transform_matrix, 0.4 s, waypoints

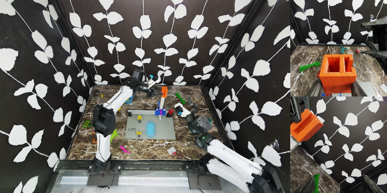R 311 -176 304, 98 20 10, 6 -67 74, 70. L 394 -44 305, -5 -96 -26, -100 3 7, 42. Camera -124 59 883, 63 0 -77, 1 -100 1
right matrix: -0.213 0.061 0.975 0.311 0.713 -0.672 0.198 -0.176 0.668 0.738 0.100 0.304; gripper: 0.070
left matrix: 0.061 -0.997 -0.050 0.394 -0.263 0.032 -0.964 -0.044 0.963 0.072 -0.260 0.305; gripper: 0.042

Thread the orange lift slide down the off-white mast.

right matrix: -0.214 0.060 0.975 0.311 0.712 -0.673 0.198 -0.176 0.668 0.737 0.101 0.304; gripper: 0.069
left matrix: 0.060 -0.997 -0.050 0.391 -0.263 0.032 -0.964 -0.044 0.963 0.071 -0.260 0.263; gripper: 0.040
